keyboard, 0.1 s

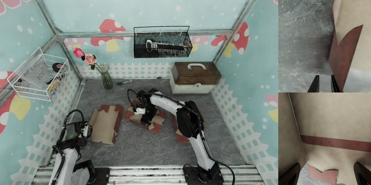R 64 764 357, -2 98 -20, 42 19 89, 89. L -331 752 215, -20 93 32, 98 20 5, 18. Camera 797, 0 78 62, 100 0 0

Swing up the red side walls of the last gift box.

L> d1 x4
